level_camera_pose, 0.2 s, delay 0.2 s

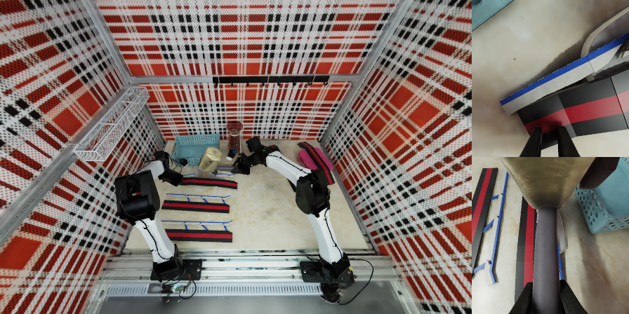R -16 688 482, -75 65 5, 10 4 99, 24. L -328 778 460, 13 96 25, 88 0 -48, 15. Camera 798, 0 77 64, 100 0 0
R496672370425565505510504599024 L418694365513596525588500452015

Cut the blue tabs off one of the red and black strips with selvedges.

R494671371423564506510502599000 L419691368522595523577498436027
